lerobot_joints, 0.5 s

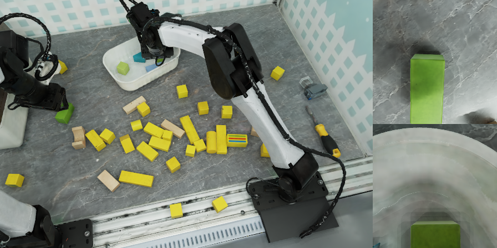R joints 31 147 125 -39 19 31, 546 -47 33, 56 -6 -83, -11 -99 0, 40. L joints -3 96 68 -47 4 18, 351 274 88, 23 -9 -97, -35 -94 0, 52. Camera -117 -3 701, 47 -10 -88, -21 -98 0
{"right_j1.pos": 31.0, "right_j2.pos": 146.8, "right_j3.pos": 124.9, "right_j4.pos": -39.4, "right_j5.pos": 19.0, "right_j6.pos": 31.3, "right_grip.pos": 42, "left_j1.pos": -3.3, "left_j2.pos": 96.5, "left_j3.pos": 67.8, "left_j4.pos": -47.4, "left_j5.pos": 4.1, "left_j6.pos": 17.8, "left_grip.pos": 55}

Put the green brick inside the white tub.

{"right_j1.pos": 30.6, "right_j2.pos": 143.6, "right_j3.pos": 127.2, "right_j4.pos": -44.1, "right_j5.pos": 17.7, "right_j6.pos": 27.9, "right_grip.pos": 42, "left_j1.pos": -3.1, "left_j2.pos": 105.8, "left_j3.pos": 64.9, "left_j4.pos": -35.8, "left_j5.pos": 4.7, "left_j6.pos": 20.0, "left_grip.pos": 55}
